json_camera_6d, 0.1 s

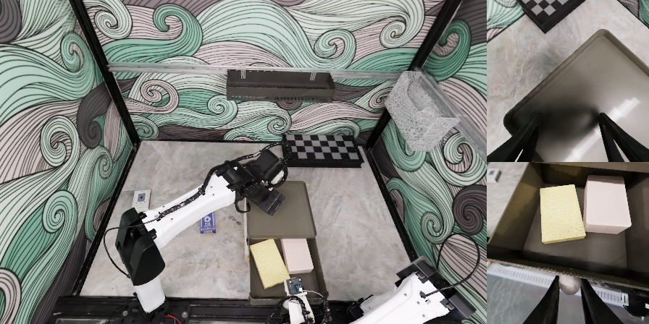R 114 363 615, -16 0 99, 98 -14 16, 28. L 74 109 779, 34 27 90, 73 52 -43, 77. Camera 877, 2 -66 -75
{"right": {"position": [0.114, 0.363, 0.615], "rotation": [-0.142, -0.990, -0.021, 0.977, -0.144, 0.156], "gripper": 0.028}, "left": {"position": [0.074, 0.109, 0.779], "rotation": [0.589, -0.808, 0.024, 0.735, 0.523, -0.432], "gripper": 0.077}}

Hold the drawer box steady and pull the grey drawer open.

{"right": {"position": [0.115, 0.369, 0.613], "rotation": [-0.149, -0.989, 0.001, 0.977, -0.147, 0.153], "gripper": 0.023}, "left": {"position": [0.070, 0.119, 0.782], "rotation": [0.612, -0.789, 0.063, 0.729, 0.530, -0.433], "gripper": 0.077}}
